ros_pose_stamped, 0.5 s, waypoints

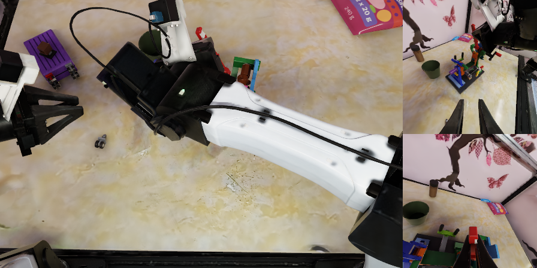R 366 12 255, 90 -29 -31, -12 -88 46, 9. L 255 230 239, 44 -84 -33, -85 -51 16, 22. Camera -2 12 712, 41 1 -91, 1 -100 -1
right_pose: {position: {x: 0.3663, y: 0.0117, z: 0.2555}, orientation: {x: 0.807, y: 0.079, z: 0.537, w: 0.234}}
right_gripper: {position: 0.0085}
left_pose: {position: {x: 0.2552, y: 0.2297, z: 0.2386}, orientation: {x: 0.731, y: -0.361, z: 0.467, w: 0.342}}
left_gripper: {position: 0.0219}

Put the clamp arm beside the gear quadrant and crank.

right_pose: {position: {x: 0.3652, y: 0.0125, z: 0.2447}, orientation: {x: 0.799, y: 0.079, z: 0.540, w: 0.251}}
right_gripper: {position: 0.0000}
left_pose: {position: {x: 0.2500, y: 0.2302, z: 0.2333}, orientation: {x: 0.690, y: -0.417, z: 0.507, w: 0.305}}
left_gripper: {position: 0.0213}
